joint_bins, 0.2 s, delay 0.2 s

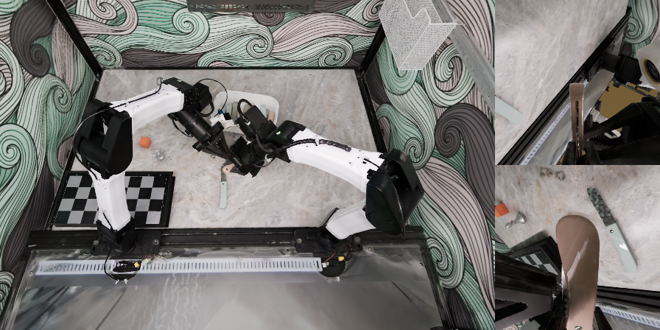R joints 47 81 58 -36 -21 86, 190 -8 149, 6 60 -80, -52 -66 -54, 23. L joints -30 115 88 -73 58 -5, 228 4 151, -51 -68 -53, -9 -57 82, 7. Camera -174 -45 847, 47 -2 -88, -1 -100 1

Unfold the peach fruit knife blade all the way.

128 128 128 128 128 128 0 128 128 128 128 128 129 18
